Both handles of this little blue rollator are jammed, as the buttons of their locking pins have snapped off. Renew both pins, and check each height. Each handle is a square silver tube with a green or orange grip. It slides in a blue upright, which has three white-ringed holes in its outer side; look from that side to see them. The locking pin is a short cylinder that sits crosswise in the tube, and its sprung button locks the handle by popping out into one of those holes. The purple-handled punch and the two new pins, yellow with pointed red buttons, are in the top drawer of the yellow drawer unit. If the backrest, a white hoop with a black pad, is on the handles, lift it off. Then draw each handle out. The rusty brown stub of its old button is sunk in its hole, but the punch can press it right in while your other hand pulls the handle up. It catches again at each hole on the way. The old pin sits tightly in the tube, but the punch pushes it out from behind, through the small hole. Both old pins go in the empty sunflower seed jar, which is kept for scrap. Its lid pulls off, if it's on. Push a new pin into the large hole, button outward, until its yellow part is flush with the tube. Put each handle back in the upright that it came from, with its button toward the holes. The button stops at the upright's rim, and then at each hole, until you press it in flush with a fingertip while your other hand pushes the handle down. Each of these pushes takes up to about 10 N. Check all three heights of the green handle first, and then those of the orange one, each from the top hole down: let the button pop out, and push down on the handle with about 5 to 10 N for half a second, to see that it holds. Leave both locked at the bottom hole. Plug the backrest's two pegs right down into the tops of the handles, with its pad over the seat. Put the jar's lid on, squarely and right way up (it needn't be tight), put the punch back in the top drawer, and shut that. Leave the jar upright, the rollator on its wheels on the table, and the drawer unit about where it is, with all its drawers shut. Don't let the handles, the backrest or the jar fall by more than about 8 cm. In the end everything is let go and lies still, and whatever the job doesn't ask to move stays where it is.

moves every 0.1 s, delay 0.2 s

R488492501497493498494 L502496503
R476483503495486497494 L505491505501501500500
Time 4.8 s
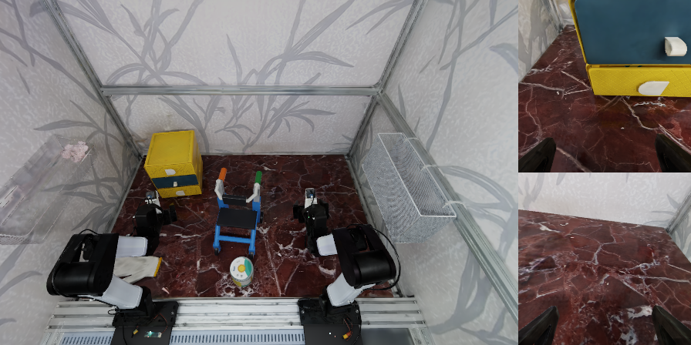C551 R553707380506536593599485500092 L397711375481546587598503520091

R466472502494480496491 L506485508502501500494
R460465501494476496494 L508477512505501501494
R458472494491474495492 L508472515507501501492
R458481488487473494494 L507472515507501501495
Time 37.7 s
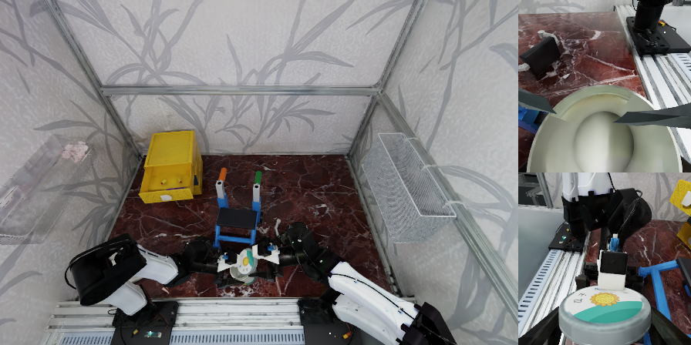C551 R493686310407536497494493600079 L488715312591541497497499400078

R518546503489510482500 L501498500
R517546501488510482500 L501498500
R517543499488509483500 L501498500
R516539498489508484500 L501498501
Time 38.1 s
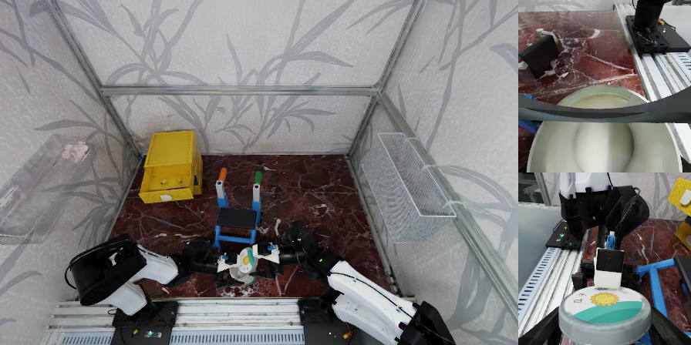C551 R494688311407538498495492600079 L488716312591542496497498400078

R513530498491506487500 L501498501
R510521498493505490500 L501498501
R508515497494503493500 L501498500
R506510496495502495500 L501498500
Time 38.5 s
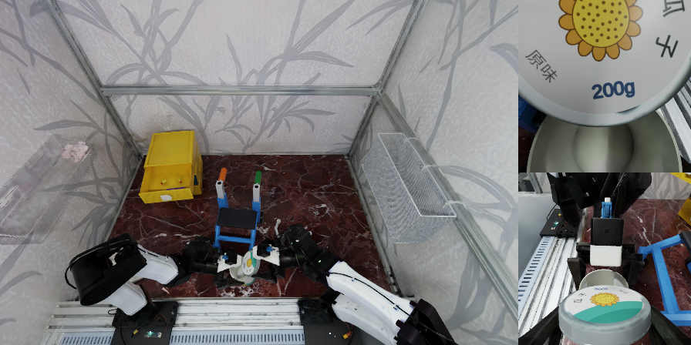C551 R496695312411546501500497600079 L488716312591542496497498400078

R503506496496500497500 L501498500
R502504497497500498500 L501498501
R502504497497500499500
R502504497 L501498501
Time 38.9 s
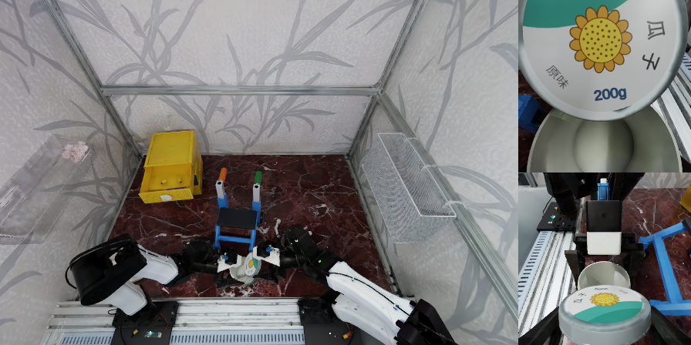C551 R497697312413549502502499600079 L488716312591542496497498400078

R502504497
R502503497 L501498501
R501503498 L501498501
R501502499 L501497501
L501497502
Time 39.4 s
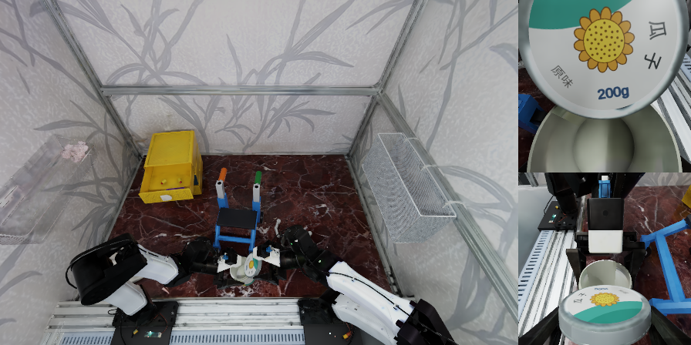C551 R498697311413550501502501600079 L488716312591542496496498400078

L501497502
L501496502
L502496502
L502496502
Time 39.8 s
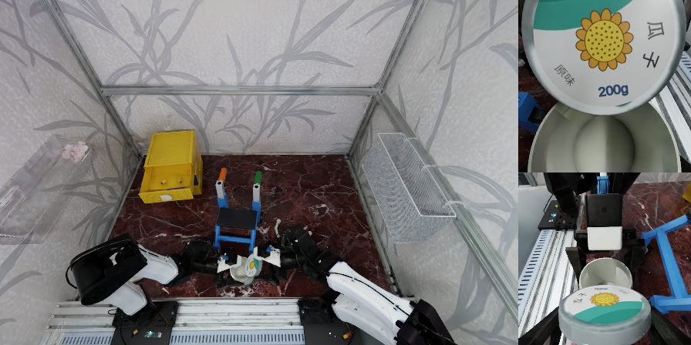C551 R498698311414551501502502600079 L488716312590543496496497400078

R500493497500498500500 L502496502
R502488493499496499500 L502496501
R513486491500493499500 L502496501
R523485489500490500500 L501496502
R532486492503490502500 L501496502
R535488492505489503500 L501497501
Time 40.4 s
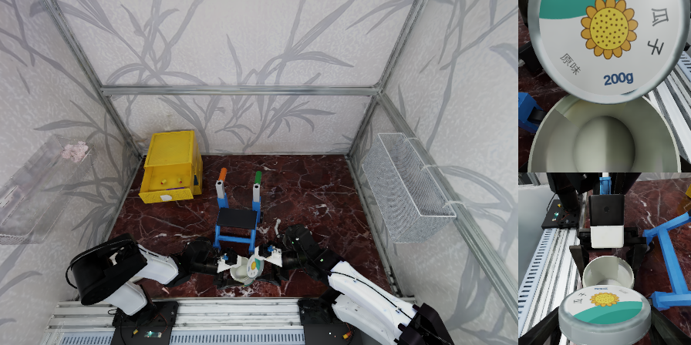C551 R501697310414552499501504600079 L488716312590542495496497400078

R528498497508489505500 L501498501
R519505501510488506500
R505517503510488506500 L501502500500500503500
R496525505510489506500 L501504499500500507500
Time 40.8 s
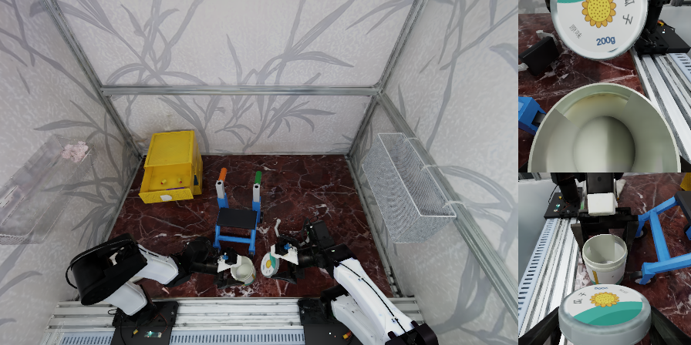C551 R513698312415553498501504600079 L488715312591541496496499400078

R492519506511492506500 L501505500500500507500
R490519509512493506500 L503504500500500508500
R488521510511493506500 L504506499500500510500
R489519508509493505500 L503506499500500509500
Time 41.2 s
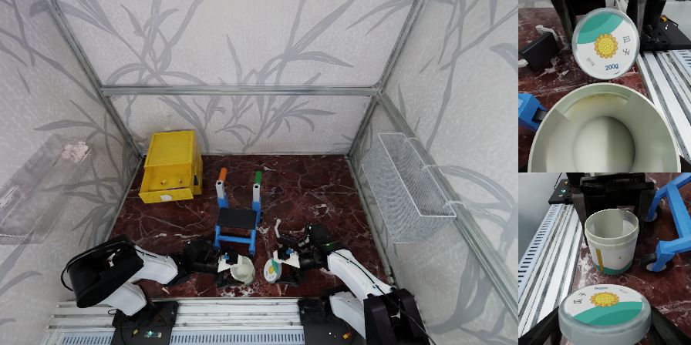C551 R515709311415553492495507600079 L488716313589545497497499400078

R491513506508494505500 L502504500500500507514
R493506506510495506500 L500504501500500505500
R499507506509496506500 L500503500500500504510
R504508504507496505500 L498507498499500505500
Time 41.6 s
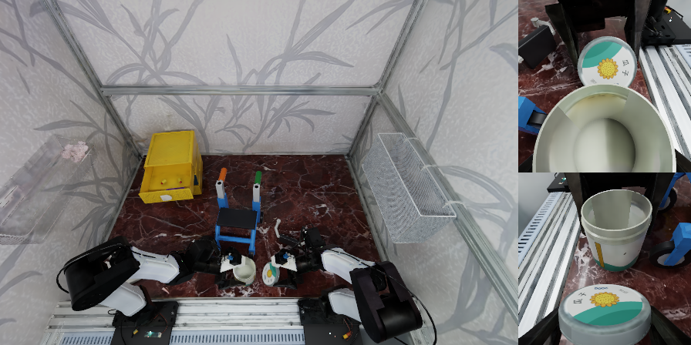C551 R514718310416553488491507599079 L489716313587549497497499400086

R507511507506497504500 L483504497498500502500
R509517507506498501500 L469498498498500498500
R507516506506498498500 L471498497498501497500
R505513506507498495514 L466498495497502496500
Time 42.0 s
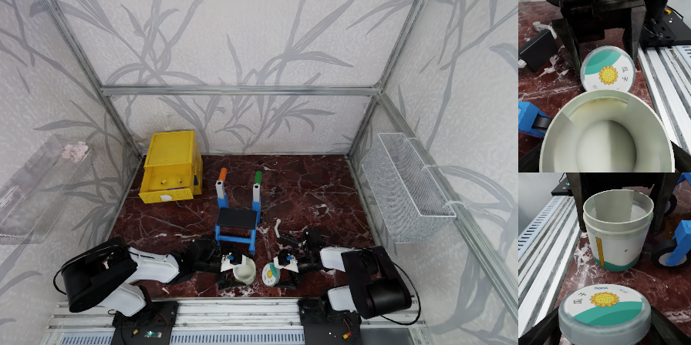C551 R514720310412545487489506599079 L488715313588548498497501400091

R505512505506499493500 L464497491496504494500
R503508505505499494496 L468500490495504496500
R501504501502499497500 L484492491489500498500
R501502500501499498506 L497485494483496500500
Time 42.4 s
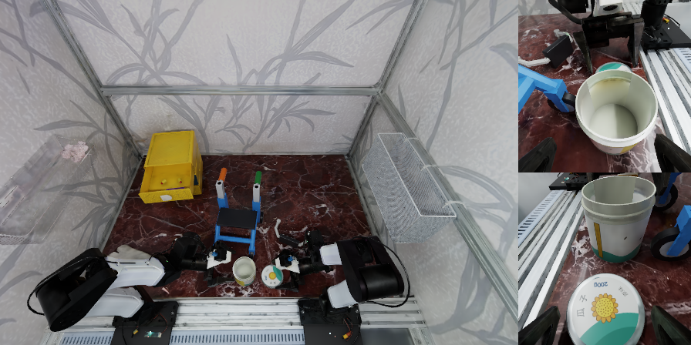C551 R516723311413548488489504599088 L478711316591542502501503400091

R502489498500499499512 L499478500478490501494
R503477496499498499507 L500474505475486501494
R504468501500499499500 L498479507472484503492
R504465507500501498500 L495485507470482505495
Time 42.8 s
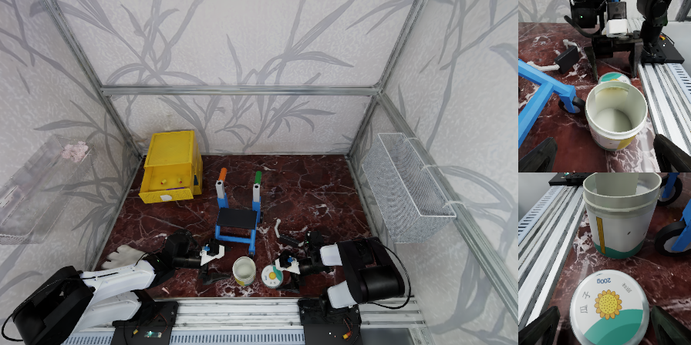C551 R516723309414549487489506599090 L476702316593537504506496400088

R502472518498506493500 L493490508471482506493
R500478528497510488500 L492492509473482505495
R499485530496510488500 L492498507478485505500
R497483535497513487494 L491499510479484505500
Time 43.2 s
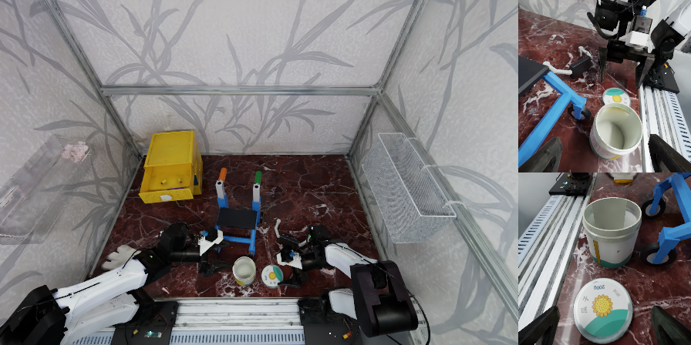C551 R517714313415552491492504600090 L476693320592537511521476405079

R496479538498516487494 L490497513479483505500
R495480533500514489495 L492496512483485504500
R494475537502518490494 L490494515483484504494
R494472538502521490495 L487496518482481504494
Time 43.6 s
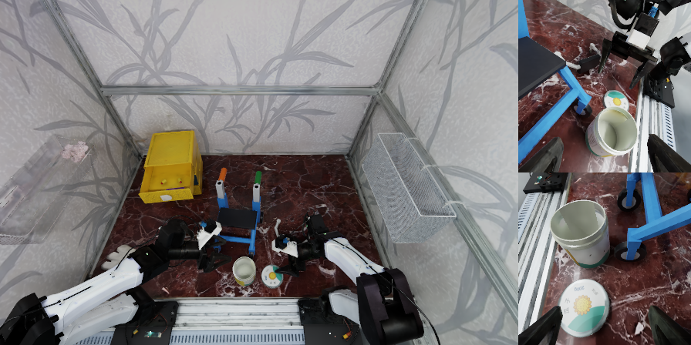C551 R516709321422562498503508600085 L475690322590541516533461414078

R494475533503517493500 L489498515485484504494
R493470537506519494495 L488498517485483504493
R493469538506522494495 L486498520484481504495
R490464540507524494494 L484496525483478504494
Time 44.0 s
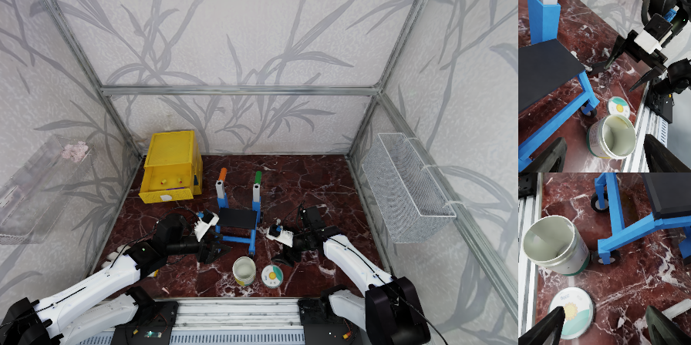C551 R515704328429570508519509598079 L473686326586545524545452425070

R489458544509527495500 L483496528482476505495
R490459543510528497493 L481500528481475505493
R491460541510529498495 L479503527480475505495
R491460539511530499494 L477504527481475505494
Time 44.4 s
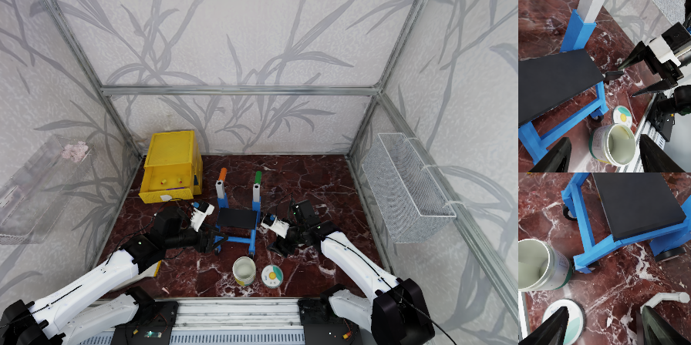C551 R512698335439576521539505592071 L470682333580549534559445441062

R490457539512530500500 L477504526481475505500
R490457538512530502493 L477504526482474505494
R490458537512531503495 L476504526482474505495
R491458534513531505493 L474505525482474505493
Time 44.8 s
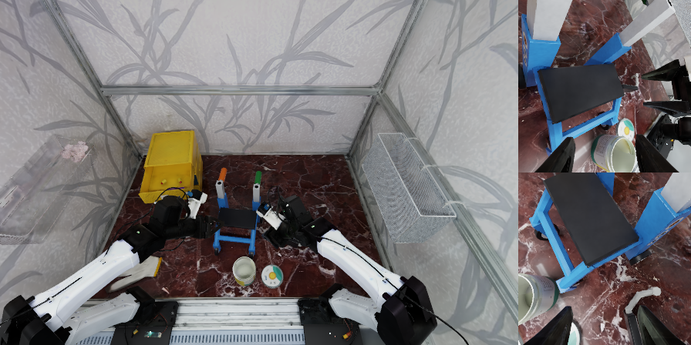C551 R509691342450578538559498580063 L465680342570557543571440464055

R491457532514530506500 L473505525483473505495
R492457530514530507494 L472505523483473504494
R492456530515530507500 L472506522483473504500
R493457527515530508500 L471505521483473503494
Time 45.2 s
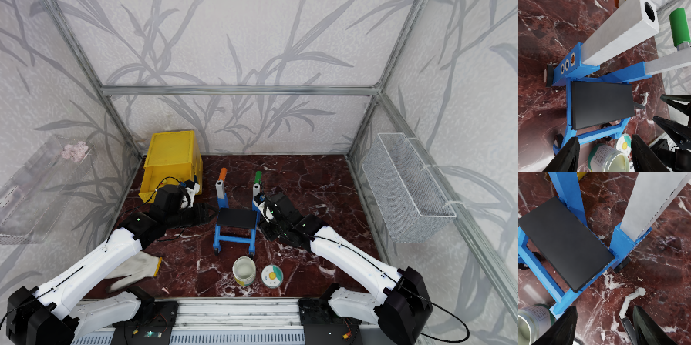C551 R506685347463576553577493563055 L459678350558564550578438489047

R494459525515530508500 L471505519484473503495
R497460522516530509500 L470505517484472503493
R497461521516530509500 L469505516484472503495
R498462520517529509500 L469505515484472503494
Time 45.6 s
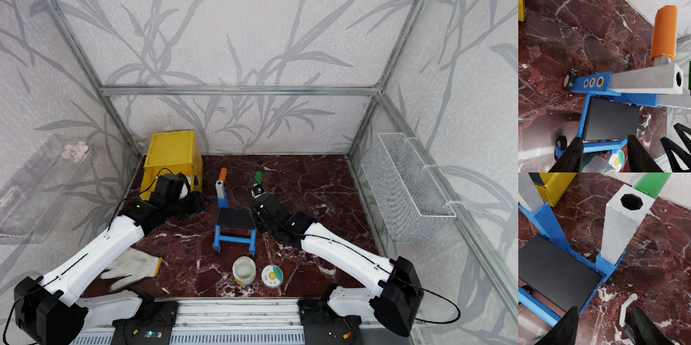C551 R503679352476570567590490542053 L453675357545571554578439515040

R498462519518529509500 L468505514484472503500
R499463517519528510500 L469506512484472503494
R499462515520528510500 L468506511485471503500
R497463513521526510500 L468507509485471503500
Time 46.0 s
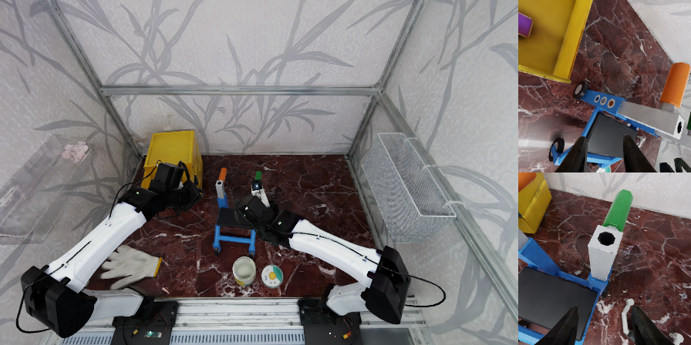C551 R501674355494561579598490515053 L446672364531577556569442542032

R494463511521524509500 L467507508485471503500
R495469508517516508500 L467508507485471503500
R497474506512510506500 L467509507485471503500
R500477505509506505500 L467511505485471503500
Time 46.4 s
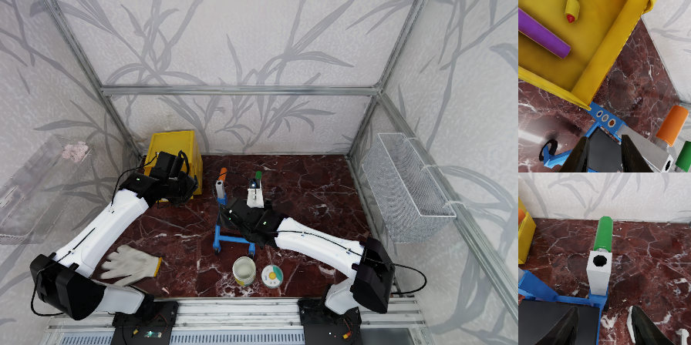C551 R499670357506551586600493497053 L441670368519581555558446561030

R498479505508504504500 L467511505485471503500
R497479505508503504500 L466513504485470504500
R496479505507503504500 L466513504485470504500
R496479505507503504500 L466516503485470505500
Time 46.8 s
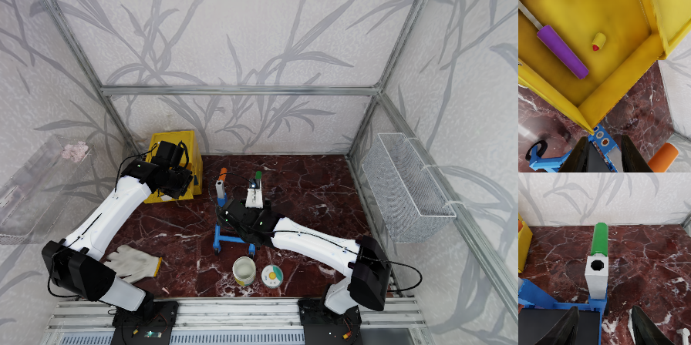C551 R499669357509549587600494493053 L434669373507586551539451578030

R496480504507503504500 L465517502485470505500
R496483503506502504500 L466518500485472506500
R497490502504501503500 L467518498486475506500
R498495502503501502500 L470517496487478506500
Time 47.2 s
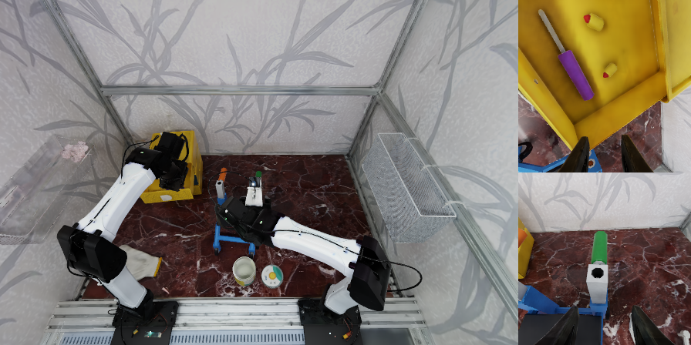C551 R499666358510546588599495491053 L428670378495590543518458589030

R498496501 L477515492489484506500
R499498501 L479513491490486506500
L480513491490488506500
L480513494490488506500
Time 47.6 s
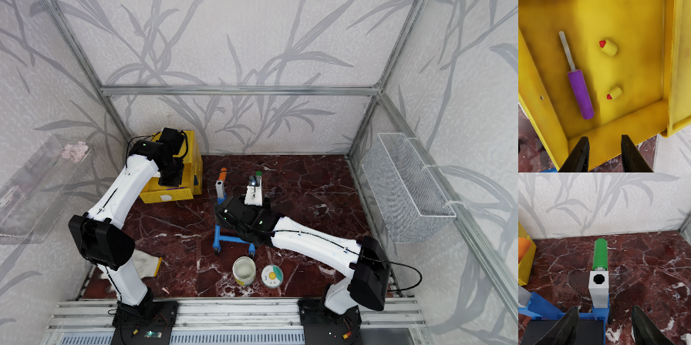C551 R499664358510543590599498490053 L423672380486592537503463593030

L479515494490488506500
L479515494490488506500
L480514493490488505500
L482512492491490505500
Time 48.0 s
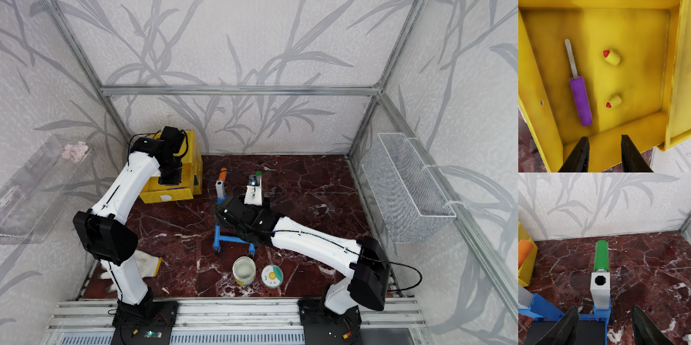C551 R498664359510543590599498490053 L421673381483593534495465594030

L485511490491493505500
L487511489492495505500
L488511490492496505500
L488511490492496505500
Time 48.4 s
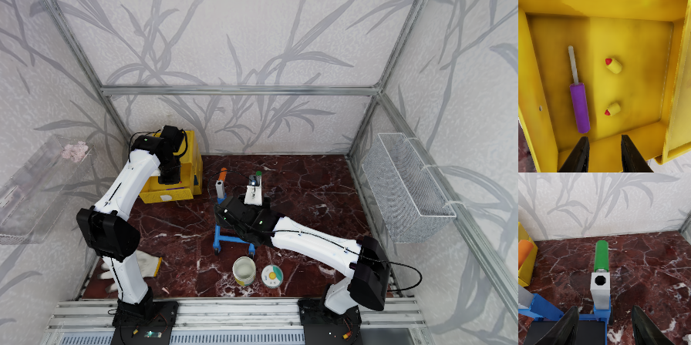C551 R498664359510543590599498490053 L419673382480593531490467594030

L488511490492496505500
L490510492493497504500
L493506494495498503500
L496502496
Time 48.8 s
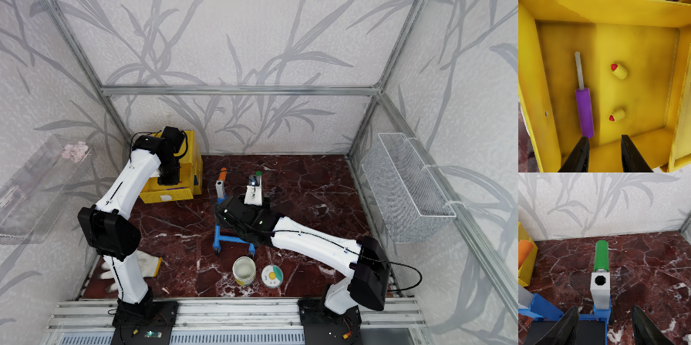C551 R498664359510543590599498490053 L418675381477594527489470595030

L499499498
hold
hold
hold
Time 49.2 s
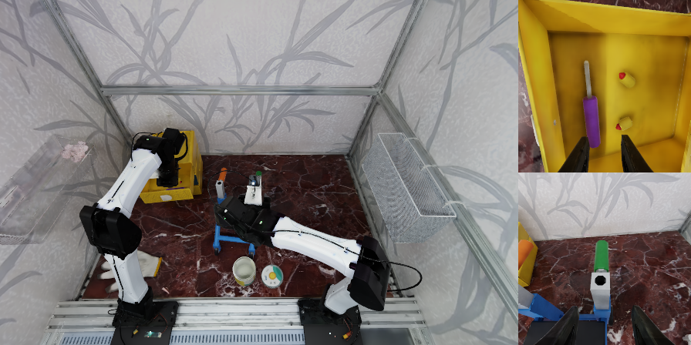C551 R498664359510543590599498490053 L416676379475594524488473595030

hold
R497504508500499500500 L498512498495499499500
R494507516500498501500 L496523496489498498500
R494510521 L495530496486498497500
R496513523 L497531495486498496500
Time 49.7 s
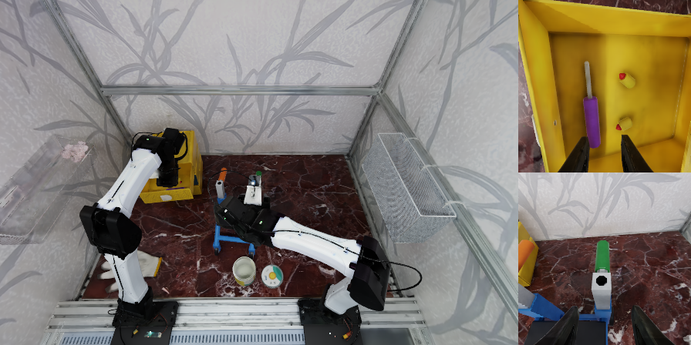C551 R498664359509543590600499490053 L415677379475594522487474596030

R497511520500500500500 L500524495488499496500
R499510518 L502518495490500496500
R499506511500500500494 L503511496493501497500
R500503506500500500494 L503506496495501497500
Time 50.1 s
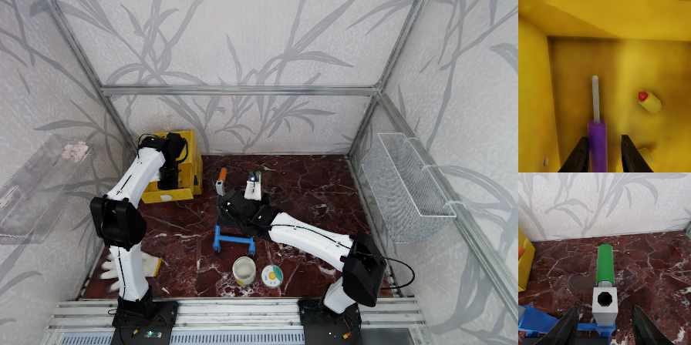C551 R498668366510543590599498490053 L413686379475596509484487598030

R499501502500499500488 L503502496497501497494
R499501502500499500489 L503501497498501497494
R499502501500500500493 L503502497498501498495
R500502501 L503502497498501498500
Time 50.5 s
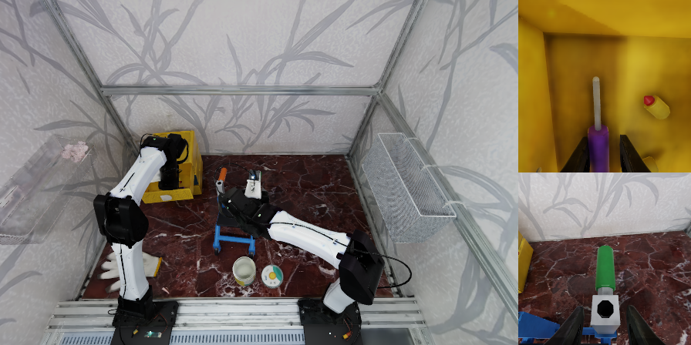C551 R498669367510543590599498490040 L413688379475597506483490598026

R500502501 L503502497498501498500
R501502501 L502501498
L501501498
R501501501500500500494 L500501499499501500494
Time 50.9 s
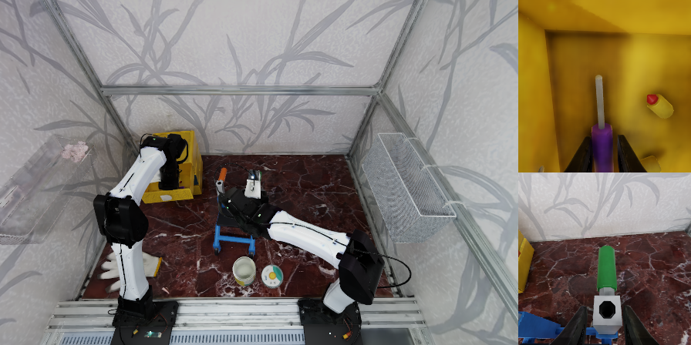C551 R498669368510543590599499490036 L414688378477597505484491598023

R500500500500500500494 L500501500500500500494
R500500500500500500488 L500501500500500500491
R500500500500500500488 L500501500500500500493
R500500500500500500491 L500501500500500500495
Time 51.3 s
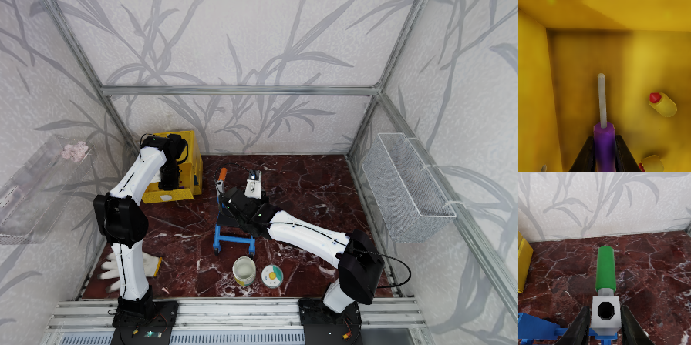C551 R498669368510543590599499489029 L414688378478597504484492598018

L500501500500500500495
L500501500500500500495
L499501500500500500505
R499500500500499500504 L499501501
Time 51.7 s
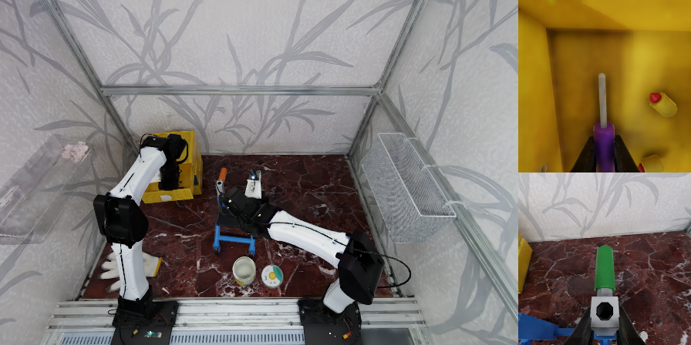C551 R498669368511543590599498489022 L414688378478597504484492598017

L499500502501500501500
L500487504508499502500
L502475506515499503500
L503462506521499504500
L504450506525499505500
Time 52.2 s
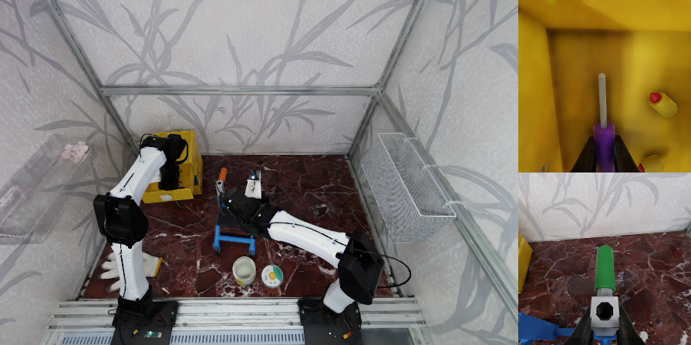C551 R498669368511543590599498489022 L414688378478597505484491598017

L506443508529499505500
L507443509529499505500
L513453505529502506500
L520460501529505507500
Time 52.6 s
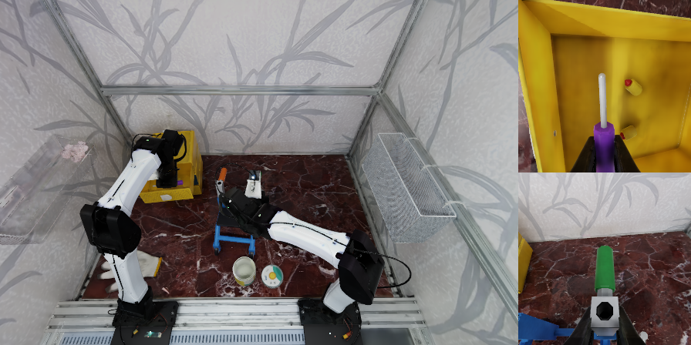C551 R498669368510543590599498489022 L415677379475594524485472595016

L528467494529509507500
L532467494531510505500
L535468495531511503500
L538470496531512502500
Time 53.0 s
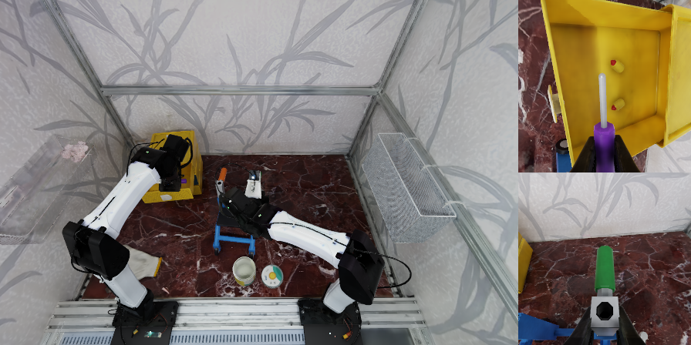C551 R498669368510543590599498489022 L422671375472585544496453588016

L528474502525508501500
L528478500523508500500
L531480498523509499500
L528483495521508499500
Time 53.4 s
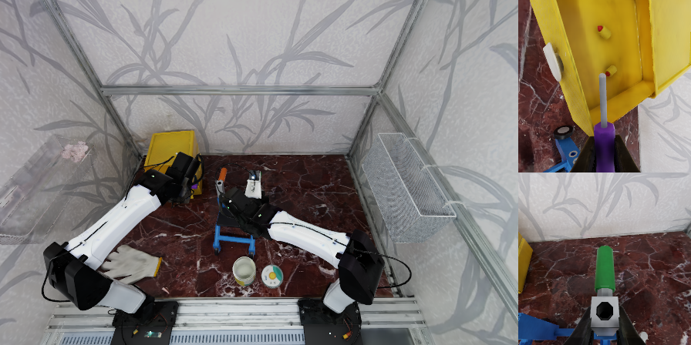C551 R498669368510543590599498489022 L433668370478574564509437577016

L533484491522509498500
L532486491523508497500
L532490488522508497500
L522484495518504496500
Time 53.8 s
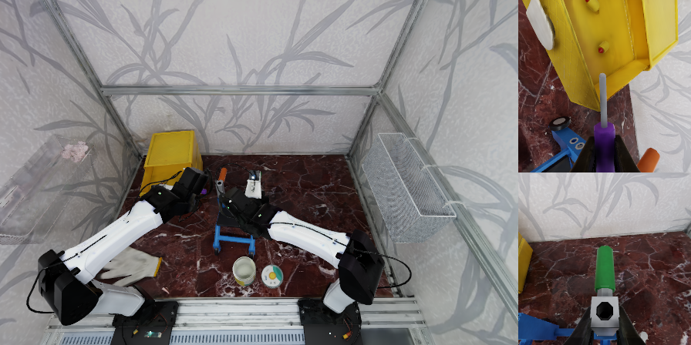C551 R498669368510543590599498489022 L442671366485565574519428567016

L511477503515500495500
L504474506513498495500
L502477505510498496500
L501480503509499497500
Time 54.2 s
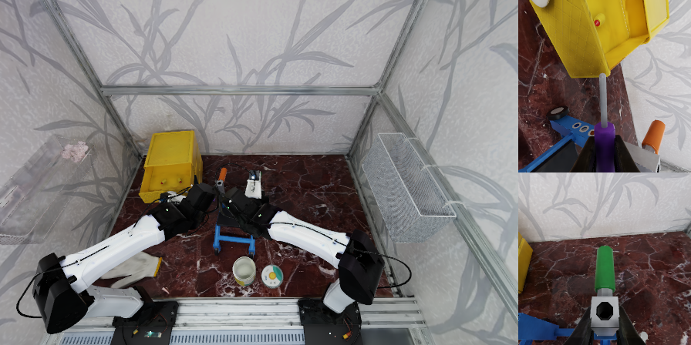C551 R498669368510543590599498489022 L449673363490558581523422559016

L500481502508499497500
L500484502507499497500
L501490501504500498500
L502497500
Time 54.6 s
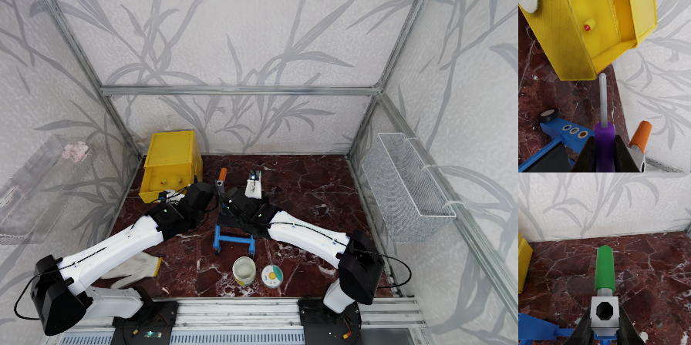C551 R498669368510543590599498489022 L448669364490553584521419554016

L502502499
L502502499
L501502499
hold
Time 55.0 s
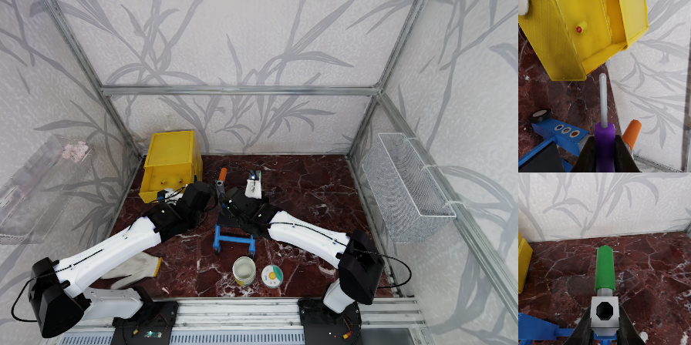C551 R498669368510543590599498489022 L448667364491551586520417552016

hold
L505491491506503496490
L510481481512506491490
L521484477516508492490
L530487480518507493490
L534496487516504496490
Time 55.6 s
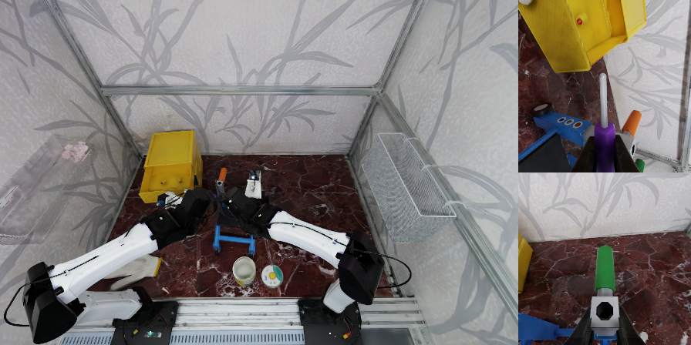C551 R498669368510543590599498489022 L451667360497547588520414547016

L533508489513502498490
L530512490512500498490
L530516489511500499490
L520509494508499498490
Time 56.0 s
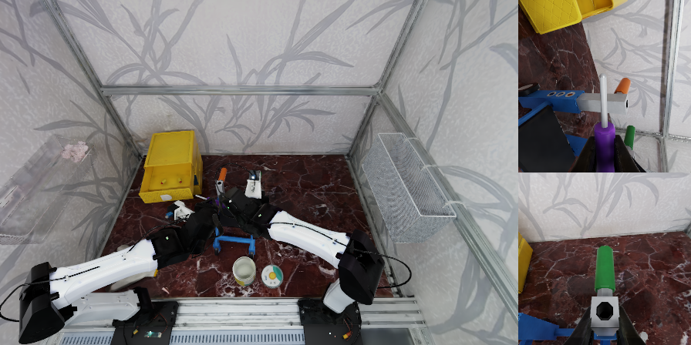C551 R498669368510543590599498489022 L462668353506534594521408532016

L519510495507499498490
L521514494507499497490
L526524490506500499490
L520520492504500500490
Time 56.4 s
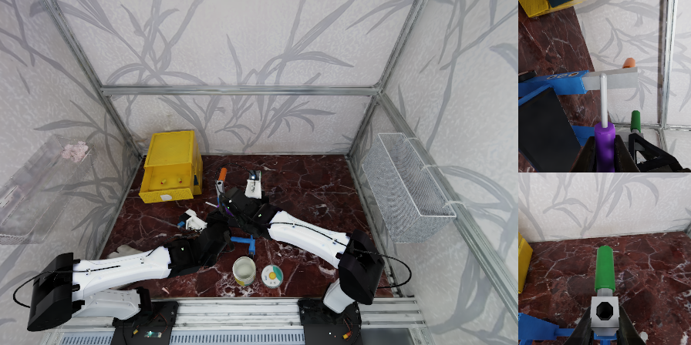C551 R498669368510543590599498489022 L469673350508527596522406525016

L521515496504499498490
L526512497505498496490
L534520495505499497490
L526513497504499497490
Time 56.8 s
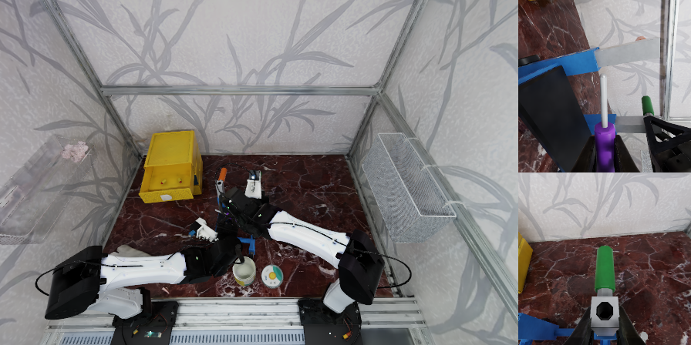C551 R498669368510543590599498489022 L477681346509524597525405521016

L530499502505498494490
L537489506506497491490
L547491506507498491490
L548495506506498492490
